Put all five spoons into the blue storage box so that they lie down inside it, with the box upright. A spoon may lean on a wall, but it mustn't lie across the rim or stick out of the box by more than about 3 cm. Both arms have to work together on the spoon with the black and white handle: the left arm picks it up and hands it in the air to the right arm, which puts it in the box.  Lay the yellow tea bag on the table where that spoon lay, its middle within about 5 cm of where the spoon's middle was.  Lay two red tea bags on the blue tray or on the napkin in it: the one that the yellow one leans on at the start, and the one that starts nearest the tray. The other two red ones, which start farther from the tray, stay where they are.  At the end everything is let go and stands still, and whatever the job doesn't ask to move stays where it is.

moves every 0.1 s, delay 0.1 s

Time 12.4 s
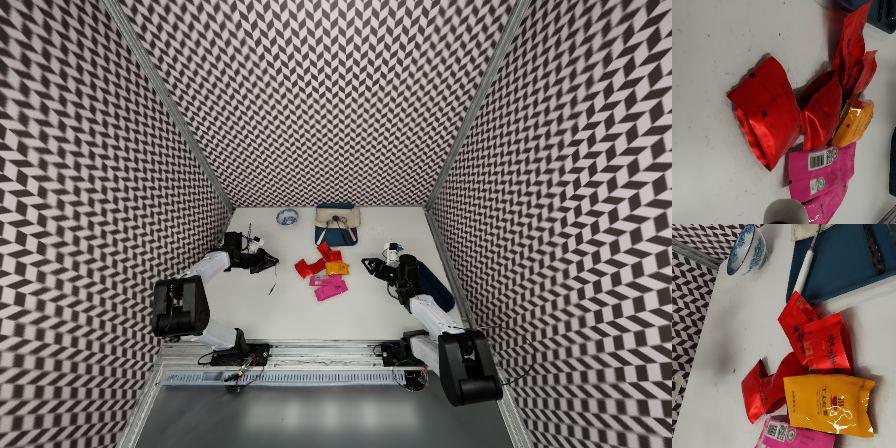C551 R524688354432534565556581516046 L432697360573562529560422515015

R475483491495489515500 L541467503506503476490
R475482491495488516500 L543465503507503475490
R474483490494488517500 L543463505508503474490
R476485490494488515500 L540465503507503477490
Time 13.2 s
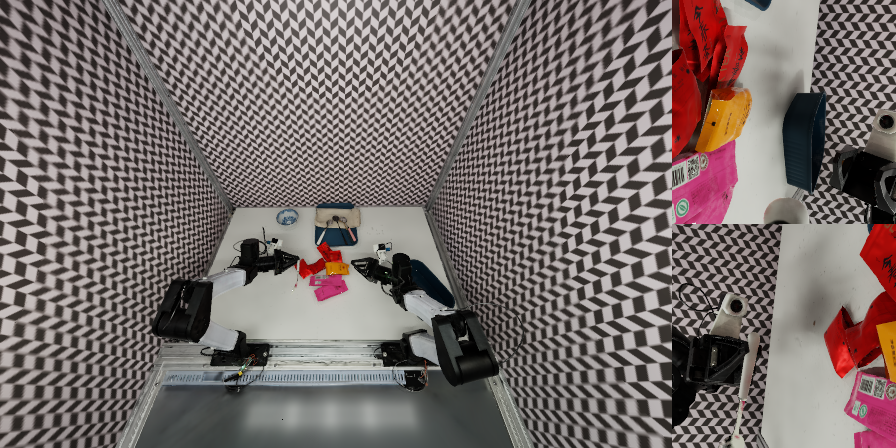C551 R511684349414521546528596508046 L456690359591528530526404510015

R479489486494489514500 L541465504508503480490
R478489485494489515500 L545464503509503480490
R484490488496491511500 L532470504508501485490
R479489490497492511500 L530474505507499488490
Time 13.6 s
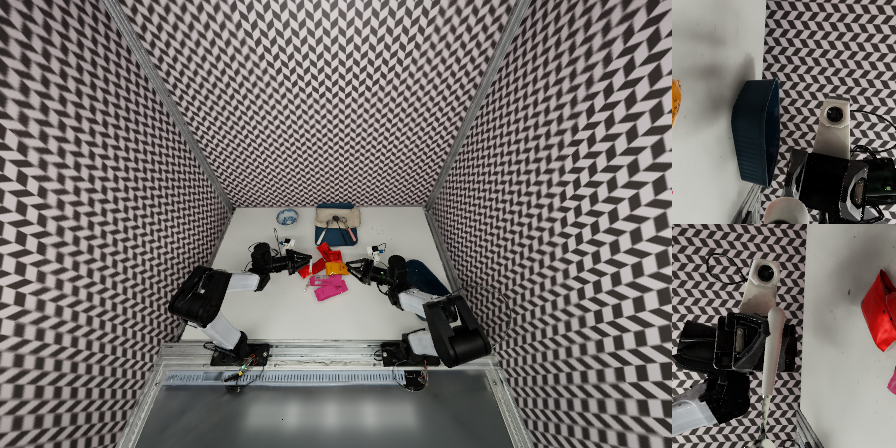C551 R505683346408513537514599502046 L470687358596512526510401508015

R473488492497492511500 L534476506507498491490
R467490493496491511500 L540480506506499493490
R474489497498494510500 L536482506505499495490
R475484505501498508500 L519482510506498495490
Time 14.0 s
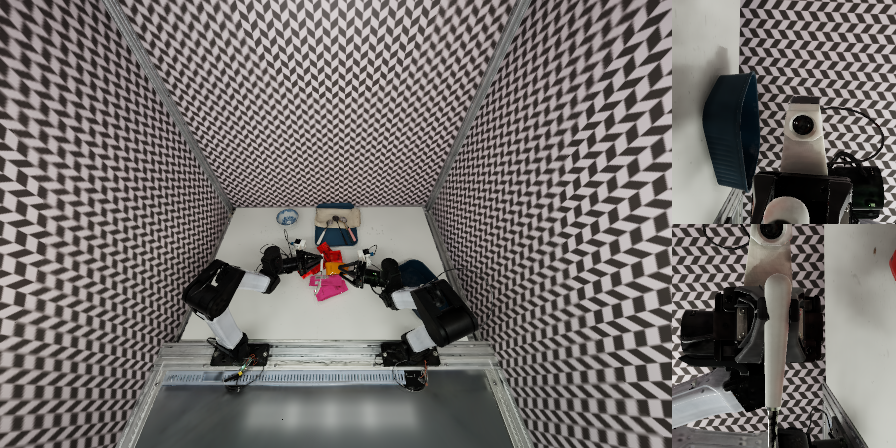C551 R496684343404507527506600494046 L481685357597506525505400507015

R476482509504500506500 L507483511505497496490
R476484510504501504500 L502486510505498496490
R480490510503502502500 L502486508504499497490
R484494510502503501500 L502486507505499497490
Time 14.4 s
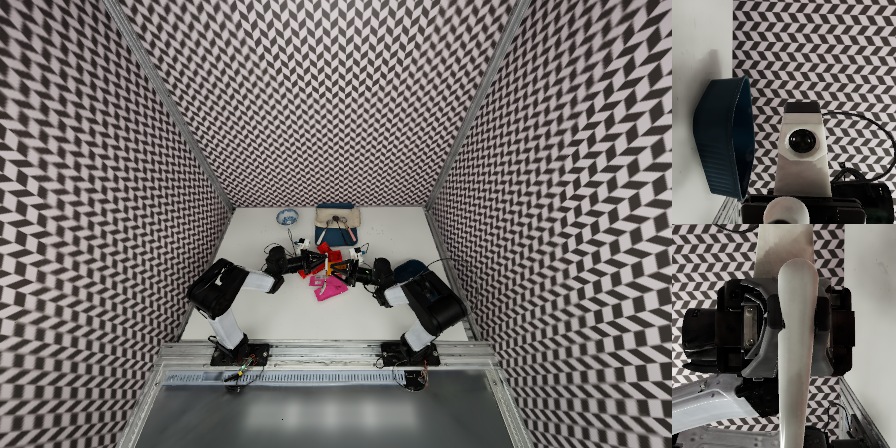C551 R489681343403502524501600495046 L484684357596505526503400506015

R487496509502503501500 L502487507504500497490
R488497508 L503486506504500497490
R489497508 L503487506504500497490
R488496507 L503487506504500497490
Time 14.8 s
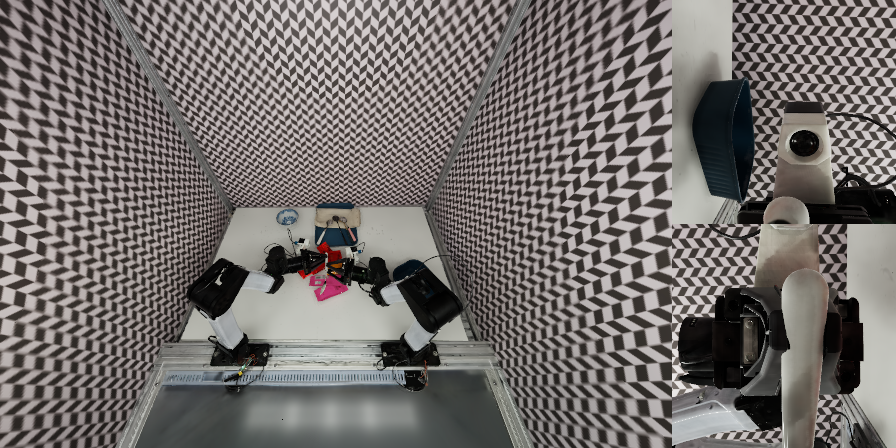C551 R486681345403502525501600495046 L484684357596505527503400506015

R488495507 L503486506504500497490
R490496506 L503486506504500497490
R494496505 L503486506505500497490
R496496505 L503486506505500497490
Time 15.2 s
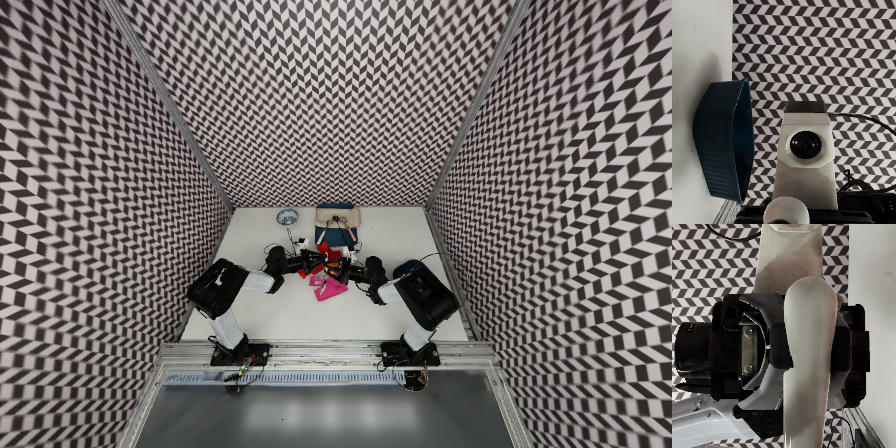C551 R483681346403502526501600496046 L484684358596505527503400506015

R497496504 L503487505505500497490
R497496503 L503486505505501497490
R497496503 L502486505505501497490
R497496503 L502487505504501497490
R496496503 L503487505504501497490
R496496503 L503487505505501497490
R497497503 L503487505505501497490
R498498502 L503487505504501497490
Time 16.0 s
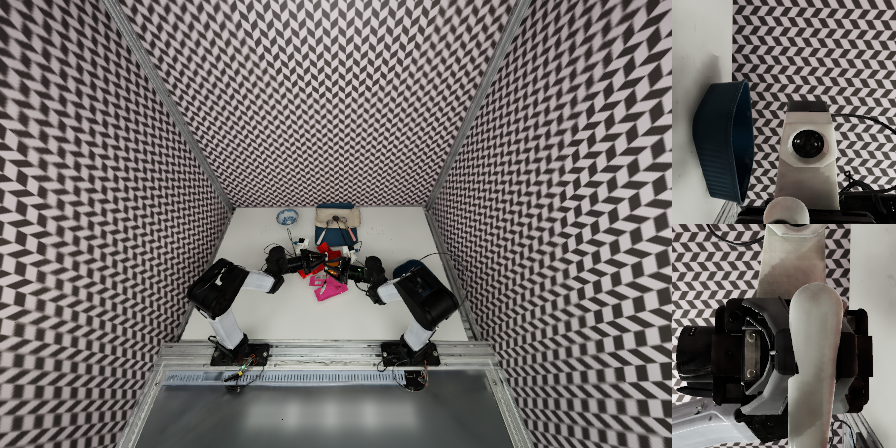C551 R483681346403502526501600496046 L484684358596505527503400506015

R498498502 L503486505505501497490
R498498502 L503486505505501497490
R498498502 L503486505505501497490
R498498502 L503486505505501497490
R498498502 L503486505505501497490
R498498502 L502488504504500497490
R498498502 L501493502
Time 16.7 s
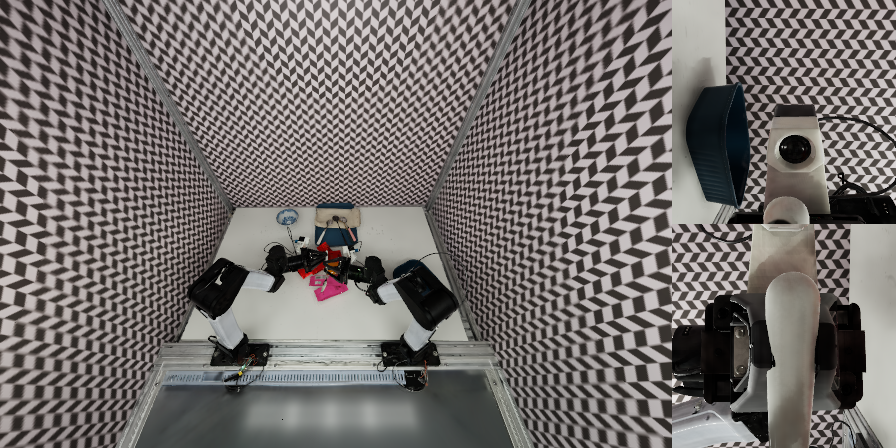C551 R483681346404502526501600496046 L485681359596502528502400503015

R498498501
R499498500
hold
hold
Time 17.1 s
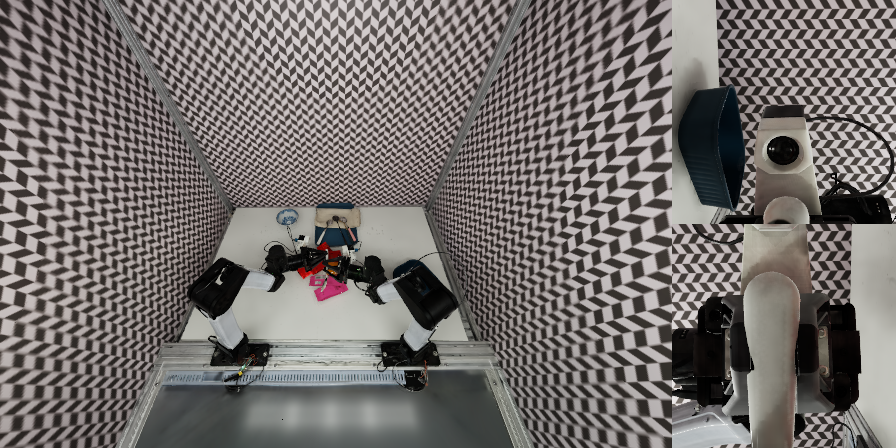C551 R482680347404502526501600497046 L485680359596501528500400502015

hold
hold
R499499500500500500460
R499499500500500500460
R499499500500500500475
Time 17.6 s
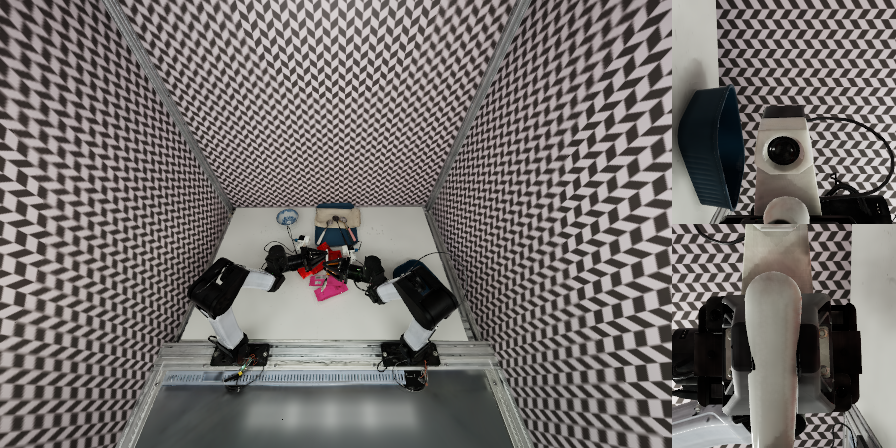C551 R482680347404501527500600497018 L485680359596501528500400502015

R500501500499500500489
R500501500499500500489
R500501500500500500489
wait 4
L500499500500500500540
L500499500500500500540
L500499500500500500540
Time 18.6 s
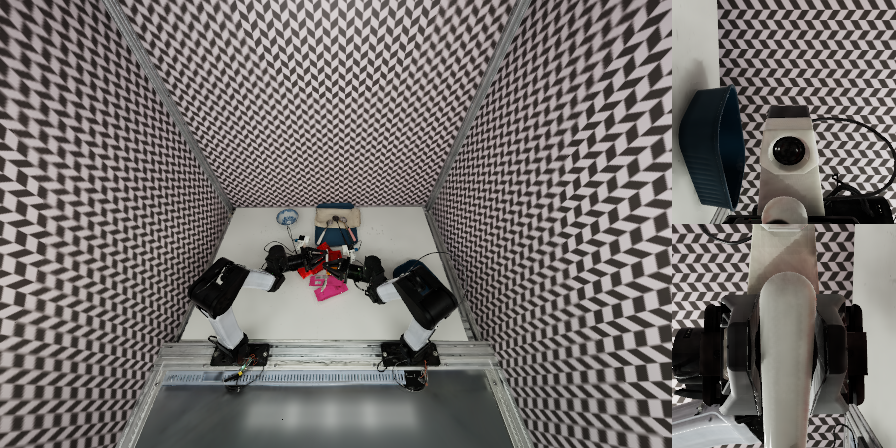C551 R482680347404501527500600497011 L485680359596501528500400502038

L500500500500500501514
L500501500500500501508
hold
hold
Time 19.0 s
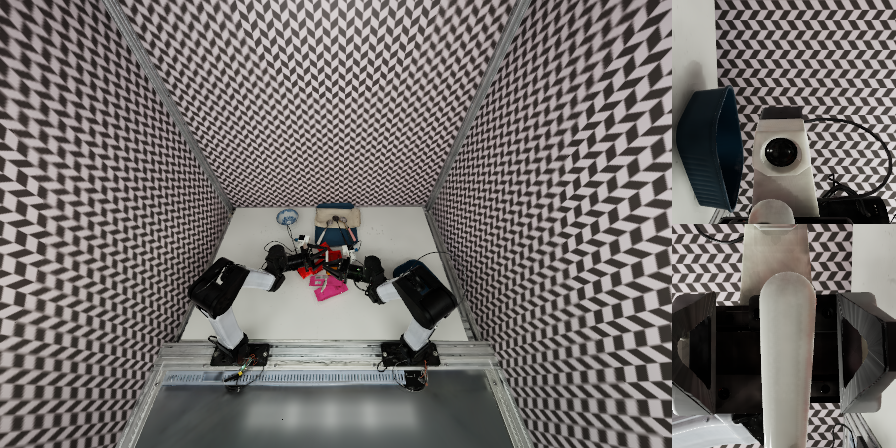C551 R482680347404501527500600497011 L485680359596500528500400502066

L500502499
L500502499
R515500497500499497490 L489503497502502503500
R530500494501498495490 L479504496504504504500
R542501490501497493490 L470504493505506506500
R533502489501497494490 L477504491504505505500
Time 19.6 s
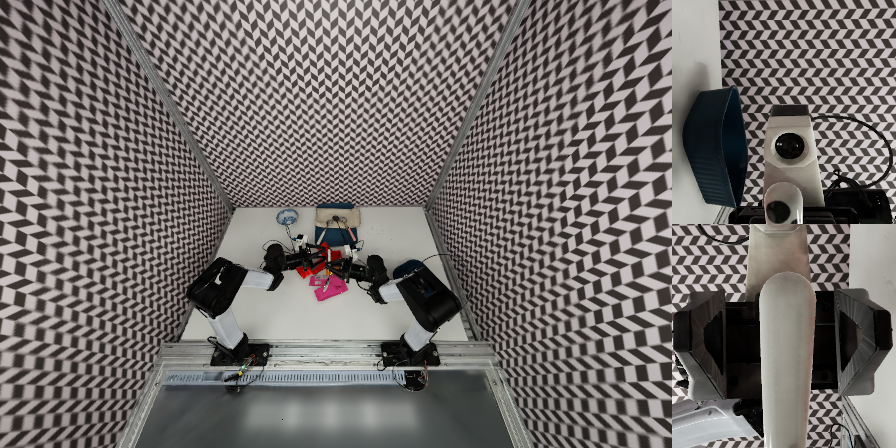C551 R487679347404502528502600498011 L482680361596502527502400500066

R531509487501493488490 L487507489506510508500
R533515487501491482490 L494512490509514511500
R531514488500492483490 L496511492508513510500
R534511489501491481490 L498507496510513511500
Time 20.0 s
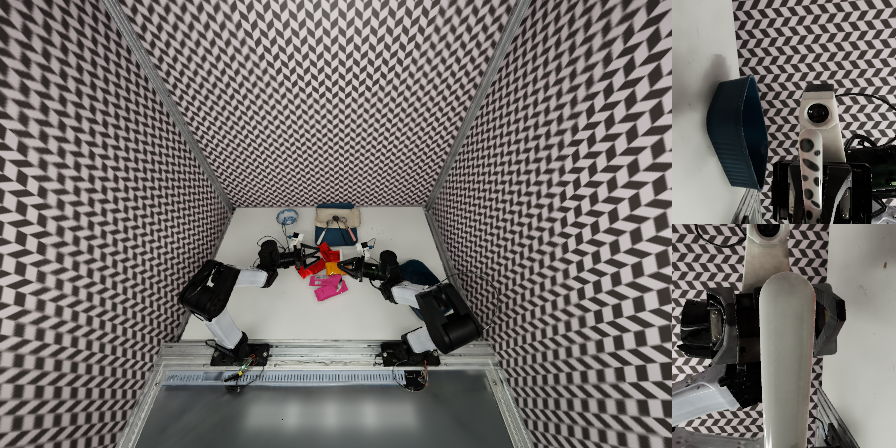C551 R498679347405511528512599503011 L477682360598507521509401493066

R536516486500489479490 L501508494511514512500
R530517483498490482490 L502506493510513510500
R536516481498490481490 L502507493510513511500
R539516476498489480490 L502510491510514512500
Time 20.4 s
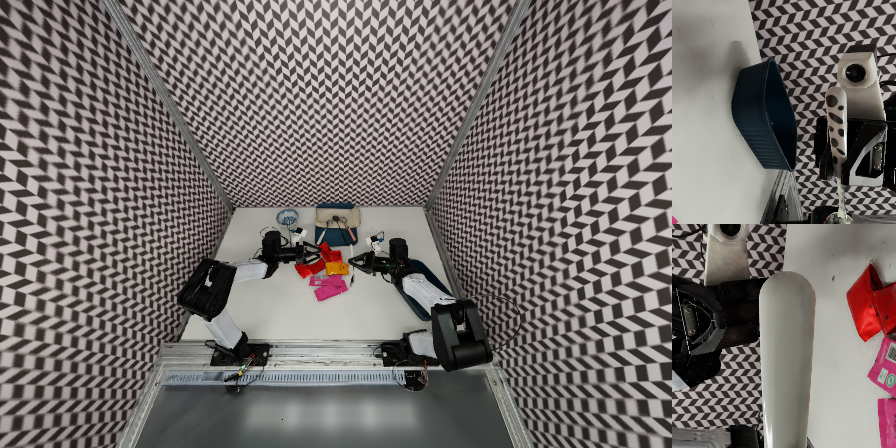C551 R509679349407527526530595509011 L478683361598515511517403481066

R531511477498489485490 L502508492508512510500
R534513476497489484490 L503510491509514511500
R536517473496489482490 L504515488508515513500
R530512476496491485490 L504514489506513511500
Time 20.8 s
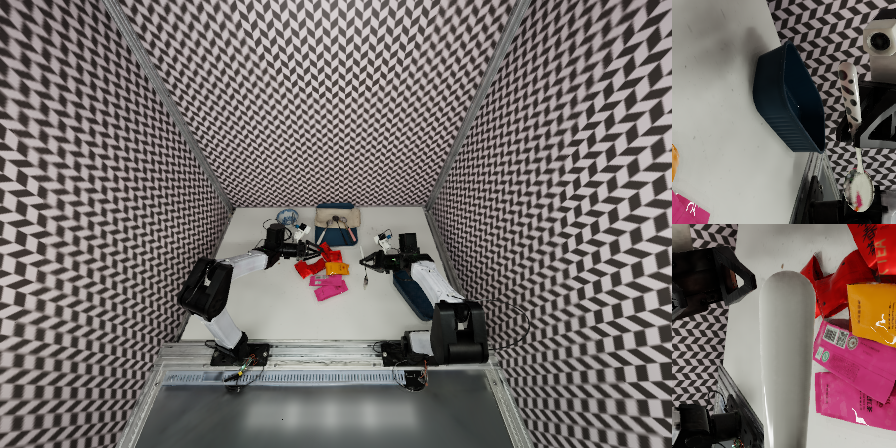C551 R520681349413543522547587515011 L479682363597524505525409467066

R535509478498491484490 L505519487506514512500
R537509477498491482490 L506524486505514514500
R530507480497492486490 L505523489504512512500
R534506480497492484490 L505520490506512513500
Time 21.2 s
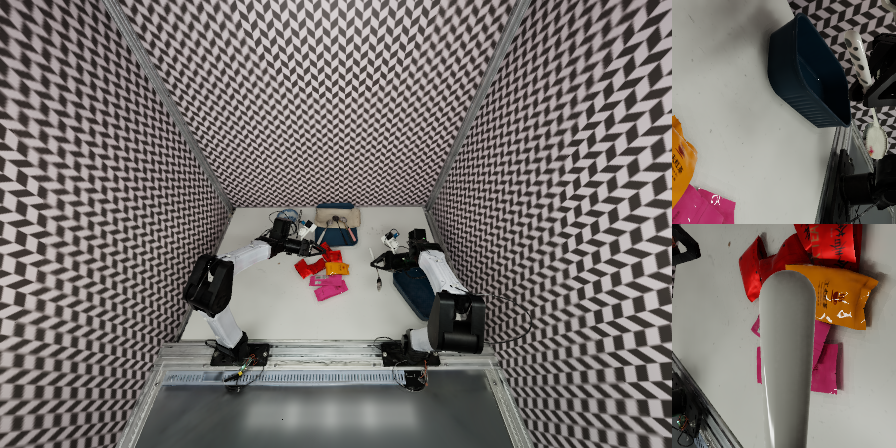C551 R531683348421558520562576522011 L482682363594534496528416453066

R536506479497492483490 L504521489507513515500
R530504481496493486490 L504519491505511513500
R534504481497494485490 L504519490506512514500
R536505481497493484490 L504521489506513515500
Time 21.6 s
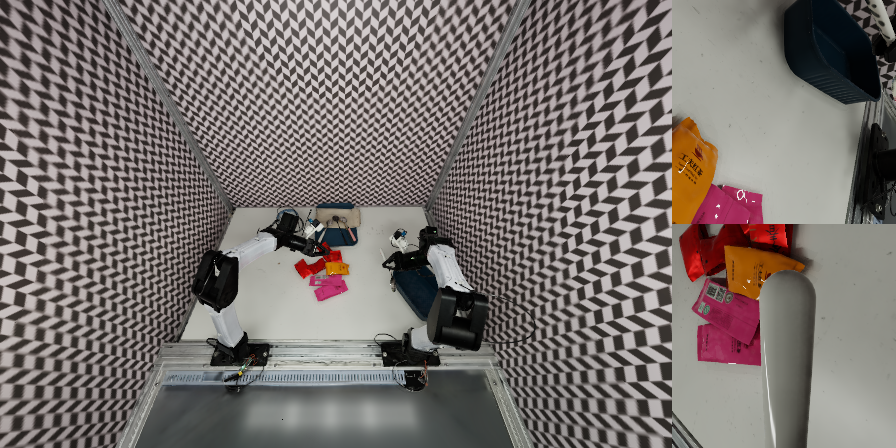C551 R543685348433571520574562528011 L484684363589544491531425441066

R529504482496494487490 L503519491504511513500
R533504483496494486490 L504519490505512514500
R535505482496493484490 L503520489506513515500
R529503482496494487490 L502518491504511513500
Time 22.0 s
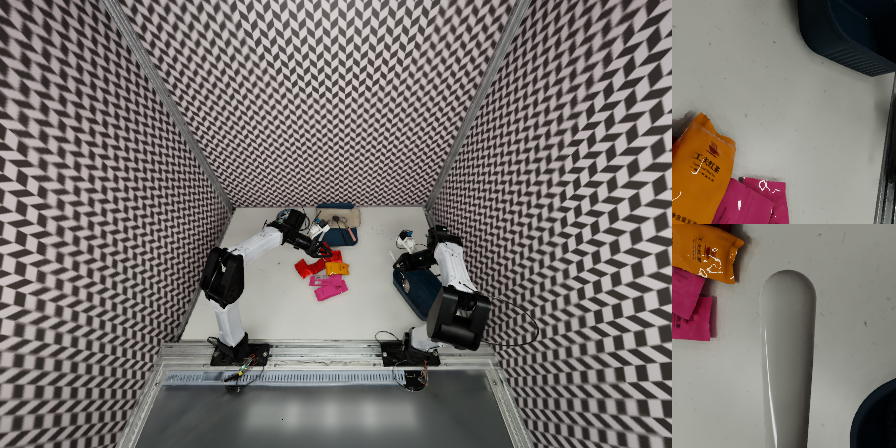C551 R554686347446582520582546533011 L487686363582555487532436431066

R533503483497494486490 L503518490505512514500
R535504482497493484490 L502519490506513515500
R529502483497495487490 L501518491504511513500
R531504484497494486490 L502518491505512514500
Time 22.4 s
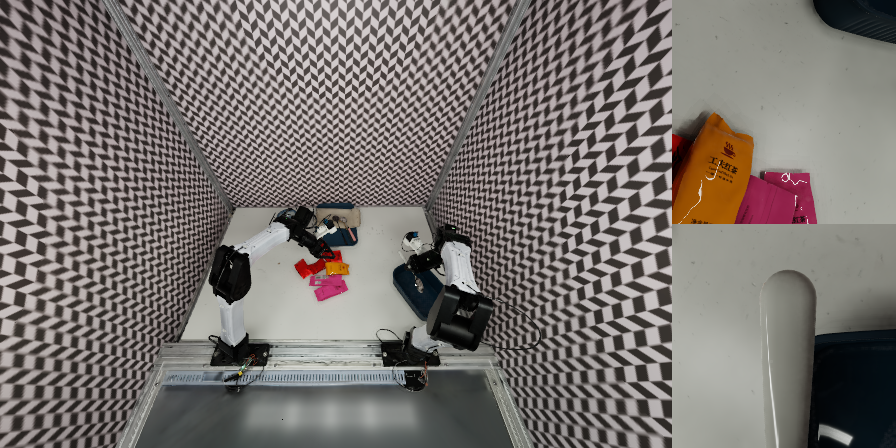C551 R566687346461590521588529538011 L490687363575565485530447421066

R534505485498494485490 L501519491506512516500
R530503487499495487490 L501518492504511514500
R529511489500495487490 L501518490504511514500
R527520489500494487490 L499519490504511514500
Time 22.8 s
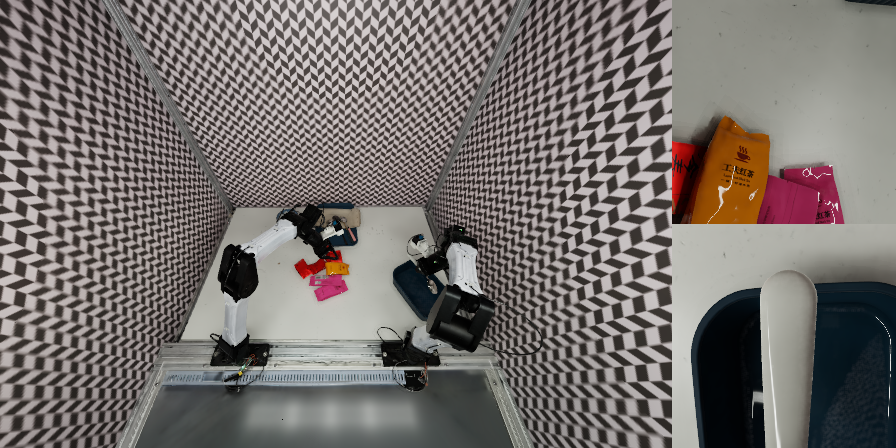C551 R577689345475595521590514542011 L493688364566574486527459413066

R526527488500495488490 L499519492504511514500
R518536487499496492490 L501519492505511514500
R510539490499497495490 L500519492505511515500
R504543491499498498490 L500520492505511515500
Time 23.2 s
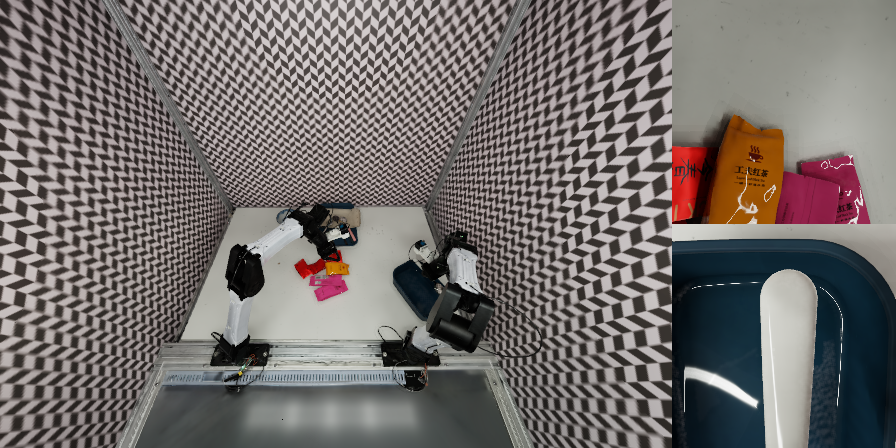C551 R585700344487597522589501546011 L495690364556582488521472406066

R502533492 L498518492502508513500
R500536493 L497519492502508513500
R499539494 L497519493502508513500
R497545491497500503490 L499519494503509513500
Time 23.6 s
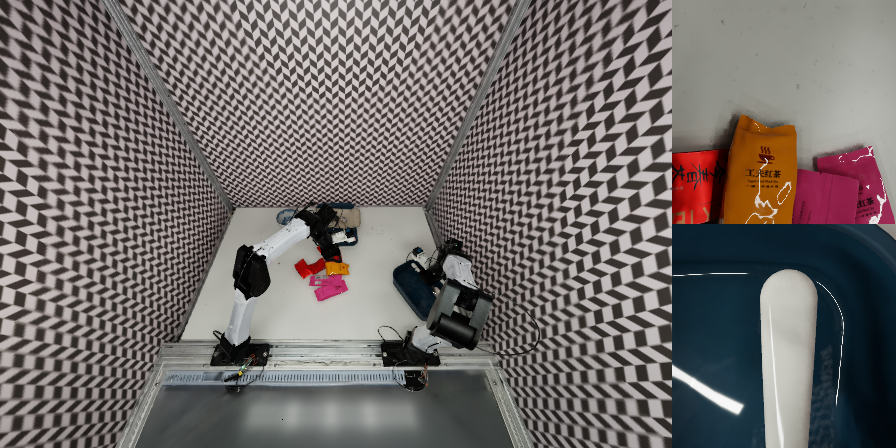C551 R586710345490597523588498547011 L497691364547588491515481403066

R496538490496500503490 L498519492502508512500
R497523492497500503490 L499523492504511515500
R497509493 L501526494507513517500
R495505491498500503490 L502529495506512516500
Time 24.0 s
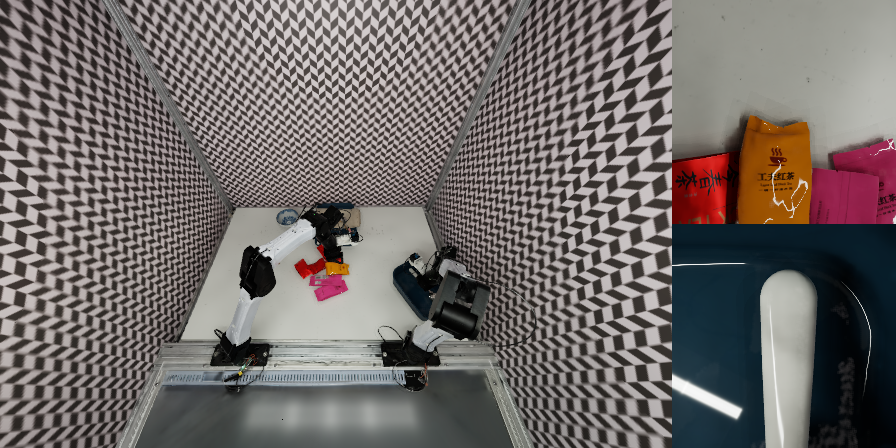C551 R586718345490597523588498547011 L499693365540591494509490401066

R493505487496500504490 L499531493503509514500
R492506486495500504490 L494529494501506512500
R491506484495500505490 L493525497500504510500
R491506484494500505490 L494523497500504509500
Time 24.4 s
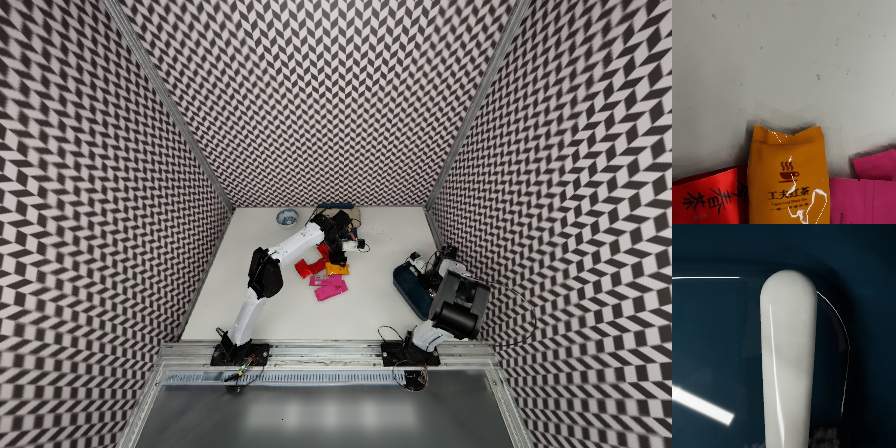C551 R587718346492596525588495547011 L501698364531595498501498400066

R491506483494500505490 L497523495499504508500
R491506484494500505490 L499522495499504507500
R491506484494500505490 L500521495499504506500
R491506484494500505490 L499518496499503505500
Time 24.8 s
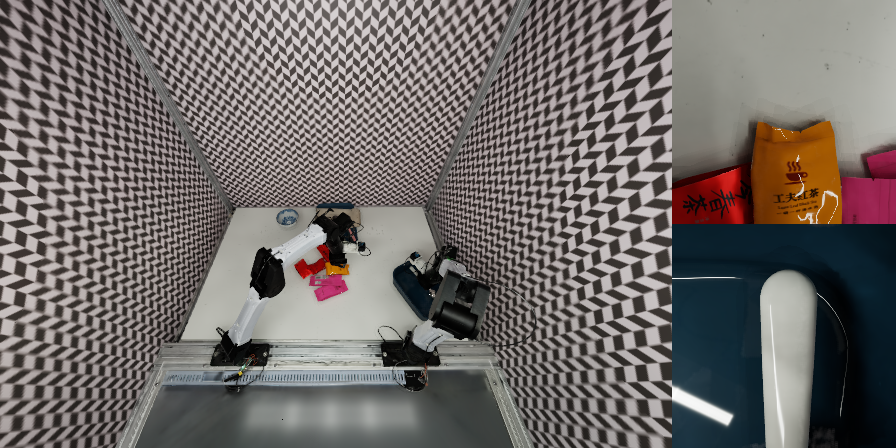C551 R587718346492596525588495547011 L501702365527596500498500400066

R491506484494500505490 L498515495498503505500
R491506484494500505490 L497514494497502504500
R491506484494500505490 L497514493497502504500
R492504487495500504490 L496513493496501504500
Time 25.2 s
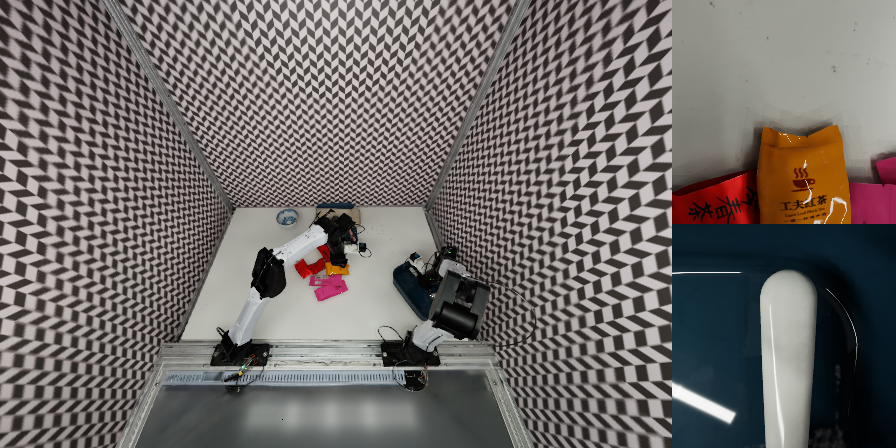C551 R586719344490597523588498548011 L502703366527596502497502400066

R495502492497501503490 L496514492496501505500
R497500496 L496514492496501505500
R498500498 L496513492496501505500
R498500499 L496513492496501504500
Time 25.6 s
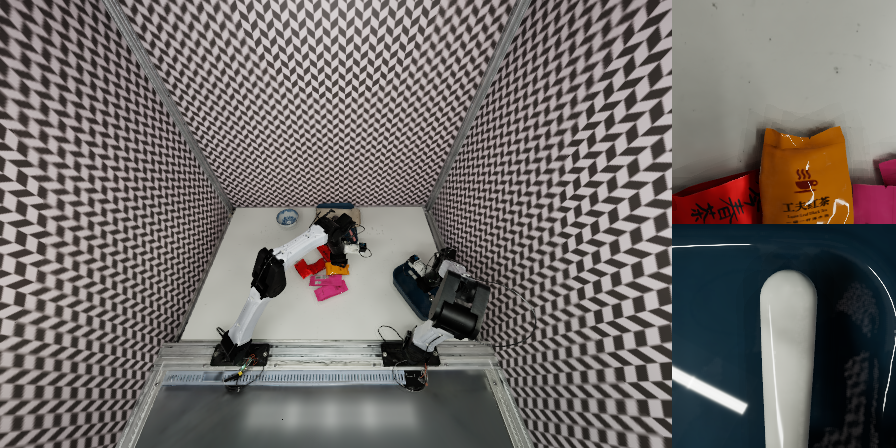C551 R585720342489597520588500547011 L502703366526596502497503400066

L495513492496501504500
L495513491496501504500
L495513491495501504500
L495513491495501505500
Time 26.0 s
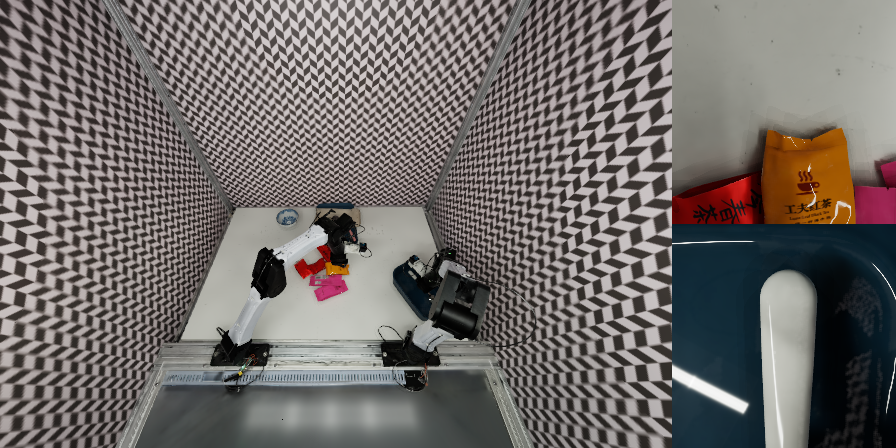C551 R585720342489597520588501547011 L502703366527596502497503400066

L494513490495501505500
L494513490495501505500
L494514490495501505500
L494514491495501505500
L494513491495501505500
L494513490495501505500
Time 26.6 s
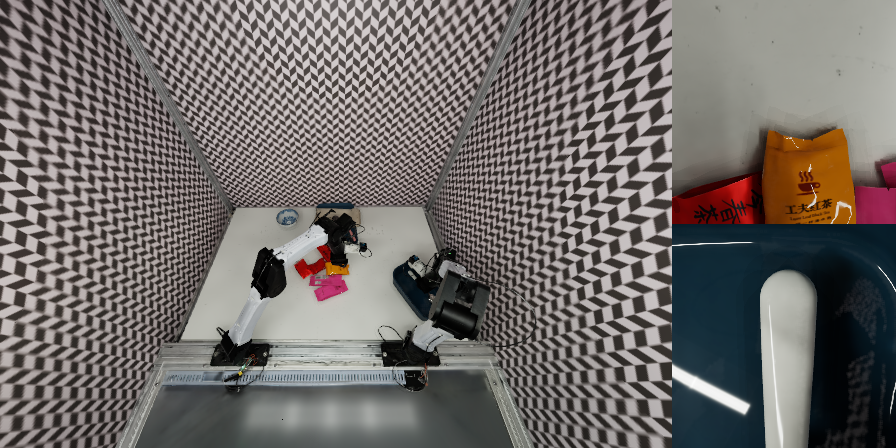C551 R585720342488597520588501547011 L502703366527596502497503400066

L494513490495501505500
L494513490495501505500
L494514490495501505500
L494513490495501505500
L495513491496501504500
L495512492496501504500
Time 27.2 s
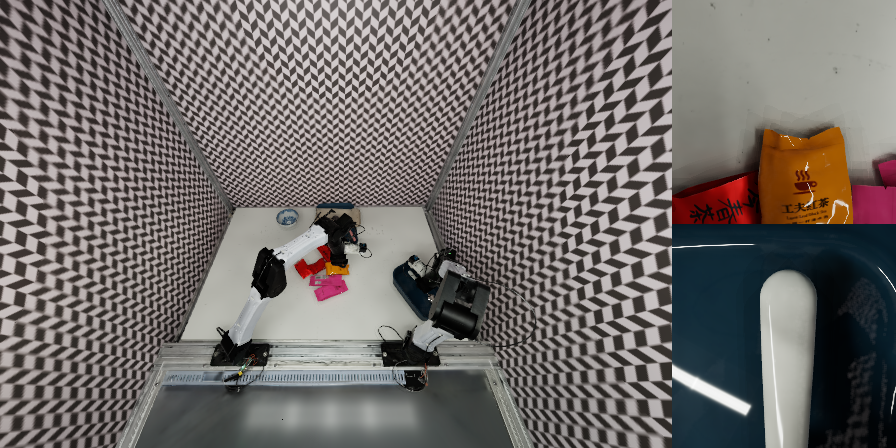C551 R585720342488597520588502547011 L502703366526597502497503400066

L495512493496501504500
L495512493496501504500
R500499500500499500522 L496515492496501504500
R500499500500499500522 L496517492496501504500
R500499500500500500517 L497519492496500504500
R501496501 L497521491496500505500
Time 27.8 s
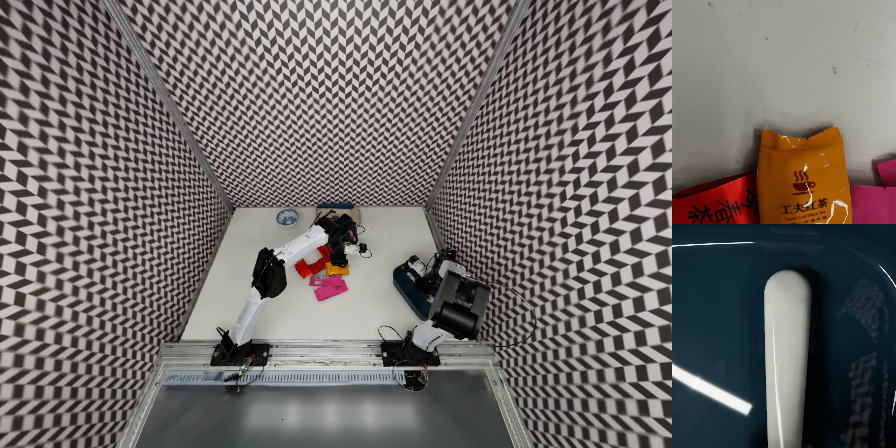C551 R585720342488597520588502547031 L502703365526597502497502400066

R501493501 L497523491496500505500
R501492501 L497523491496500505500
R501489503 L496524492496499505500
R502487505 L497524493496499504500
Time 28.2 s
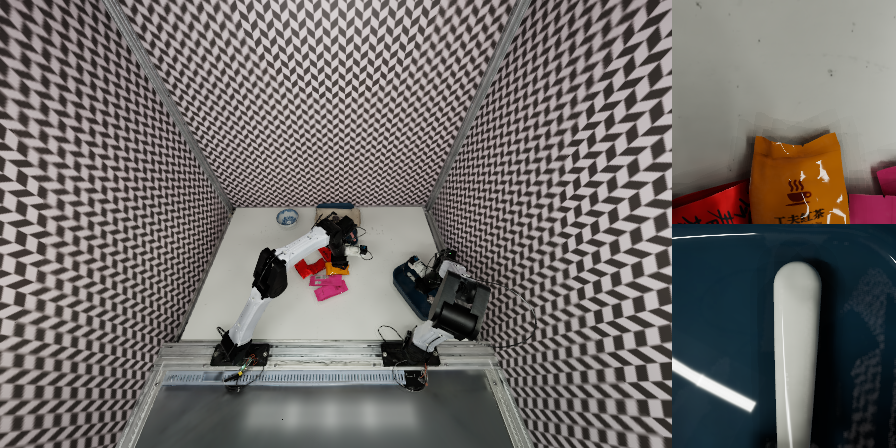C551 R584720341487597518588503547031 L503706365525597501496502400066

R503486506 L497522493497498504500
R504485507503499499500 L497523492496498504500
R503484506 L497523492496498504500
R503485506 L497521493497498504500
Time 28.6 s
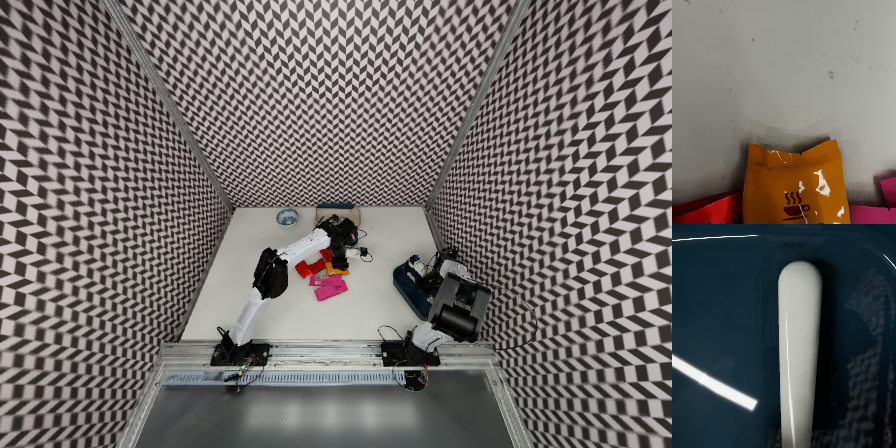C551 R584717340487597518588503547031 L503708364524597501496502400066

R503485507 L497522493497498505500
R503485507 L497523492496498505500
R503486506 L497522492496498504500
R502485506 L496522492496498504500
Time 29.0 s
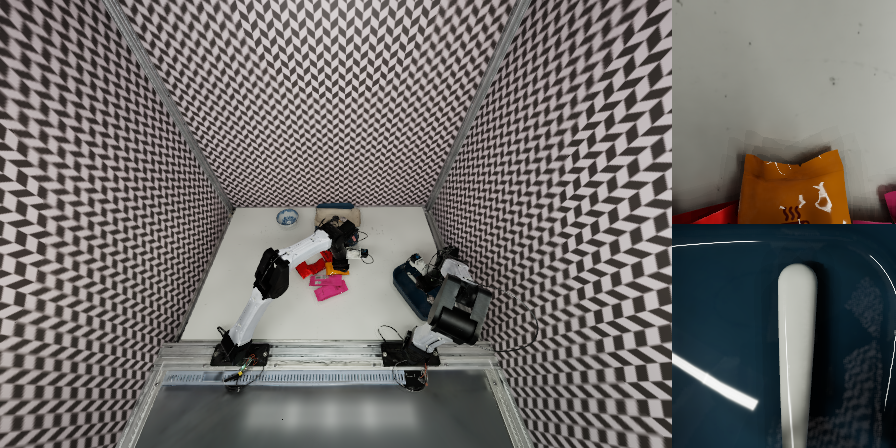C551 R584715341486597519588504546031 L504711364523597502496503400066

R502484506 L496522492496497504500
R502485507503499499500 L496521493496498504500
R502485507503499499500 L497522493496498504500
R501485507503499499500 L496524493496498504500
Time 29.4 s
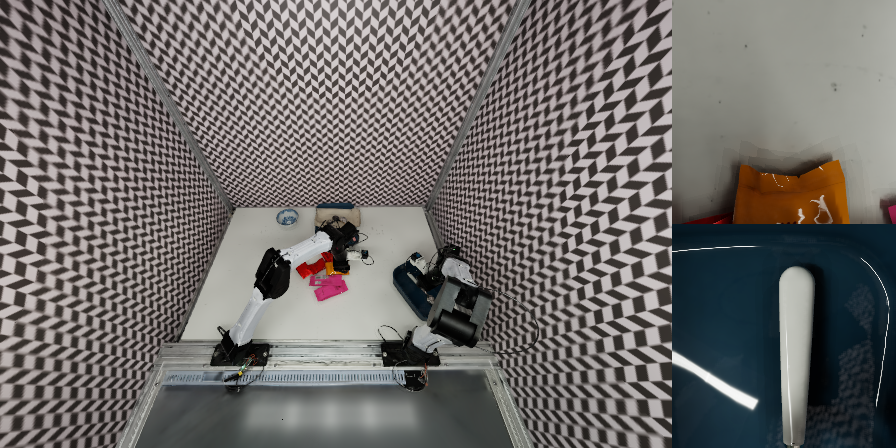C551 R584712341486597519588503546031 L504713364523597502497502400066

R501485507503499499500 L495523492496498505500
R500485508503499499500 L495524492496498505500
R500484508504499499500 L496523493496498504500
R499485508504499500500 L496522493496498504500
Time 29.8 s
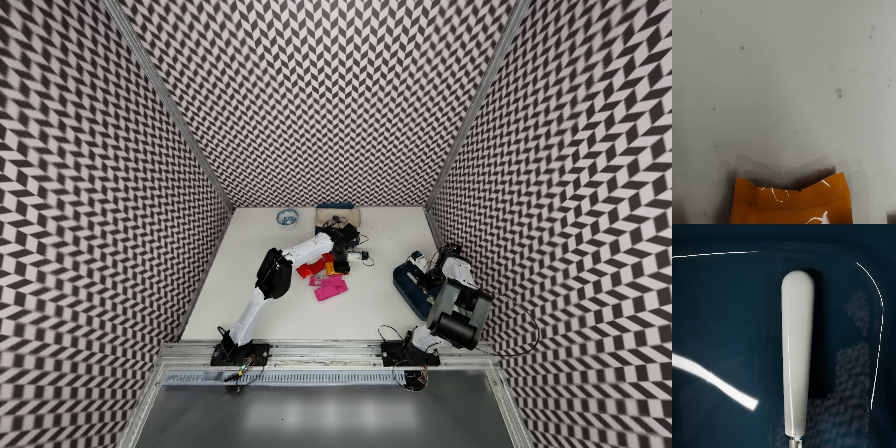C551 R584710341486597520588503547031 L504716364523597502498502400066

R499485508504499500500 L495523493496499504500
R498485509504499500500 L495524493496499504500
R498486509504499500500 L494523492496499504500
R498485509505499500500 L494524492496499504500
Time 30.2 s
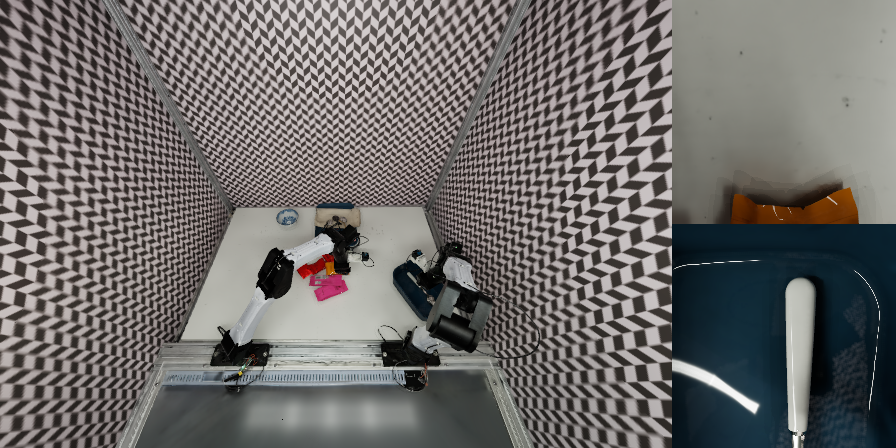C551 R583708341485597521588504547031 L505718364523597502498502400066

R498485509505499500500 L494524492496499504500
R498485509505499500500 L494523493497499504500
R497485510505500500500 L494523492497499504500
R496485511506500501500 L493523492496499504500
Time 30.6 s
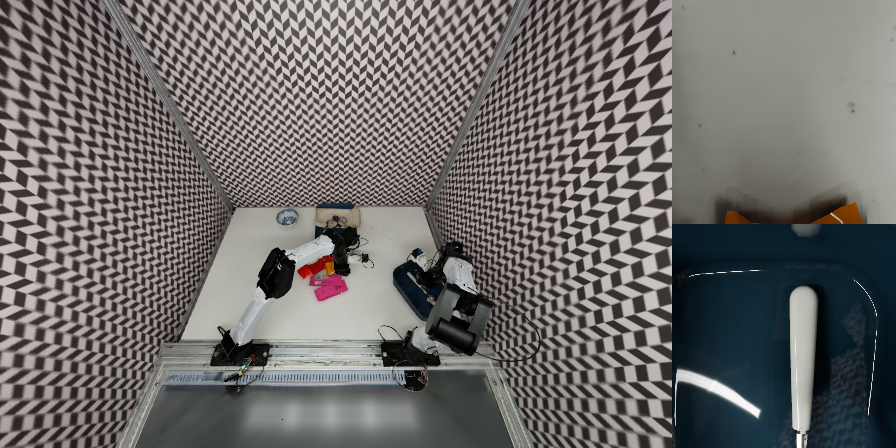C551 R582706342484596523589504546031 L505721364522597502498502400066

R496486511506499500500 L494522492496499503500
R495485511506499501500 L494523492496499503500
R500500500500500500500 L500500500500500500500
R500500500
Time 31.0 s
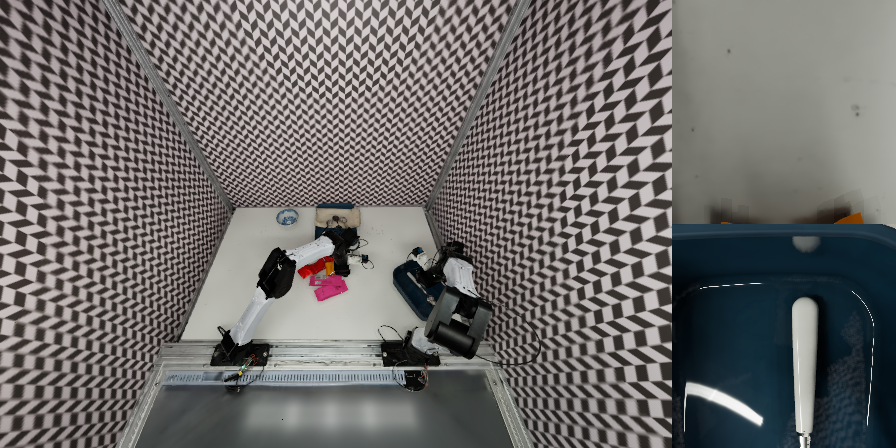C551 R581704342483595526589504545031 L505722364522597502498502400066

L500499500
hold
hold
hold
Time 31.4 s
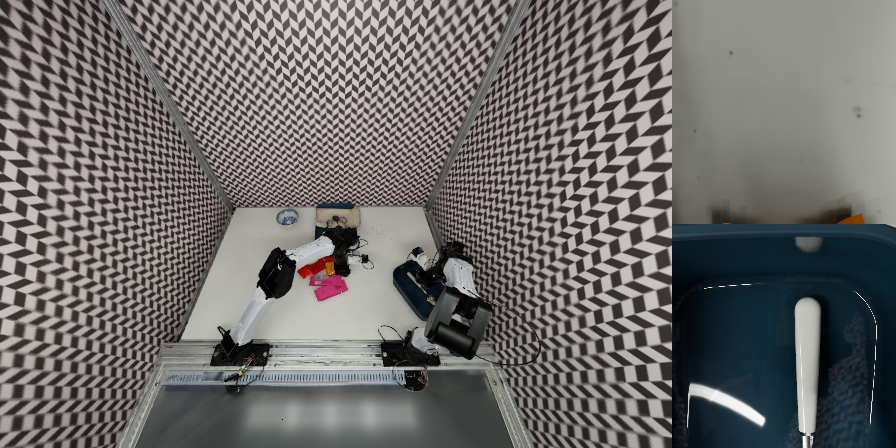C551 R581704342482595526589504545031 L505722364523597502498503400066

hold
L499500499499500501460
L498500499499500501460
L498501498499500501460
